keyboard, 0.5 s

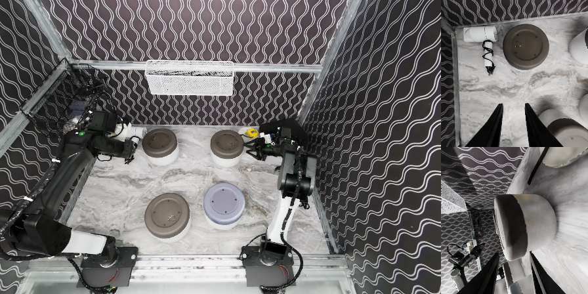R 153 767 608, -84 40 37, 36 92 -16, 47. L -352 643 489, 7 86 51, 99 -1 -12, 34. Camera 885, 2 78 62, 100 -3 0

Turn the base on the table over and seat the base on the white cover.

R> d7 f1 s3 l1 x1
